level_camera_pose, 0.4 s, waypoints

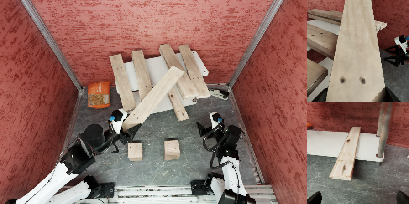R 273 816 416, -38 28 88, 92 1 40, 92. L -94 617 316, 71 19 68, 70 -6 -72, 65. Camera 1005, -1 83 56, 100 2 0
R568704354462528588592501540092 L476654329571519568570494428065

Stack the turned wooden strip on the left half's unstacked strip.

R568704354462528588592501540093 L470641341537516591593491464047
